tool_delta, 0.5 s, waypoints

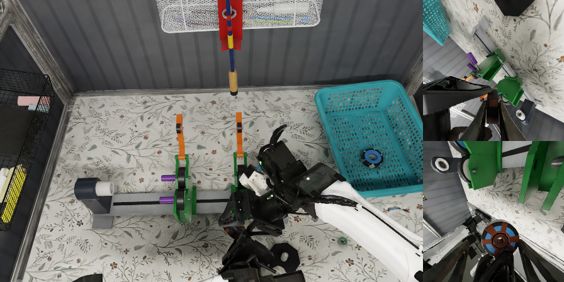R 5 743 239, -70 69 -17, 71 70 -5, 79. L 14 757 213, -5 61 79, -64 59 -49, 18. Camera 924, -6 85 53, 100 7 0

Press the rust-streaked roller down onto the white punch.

R505509507498500502495 L500501500500500500495
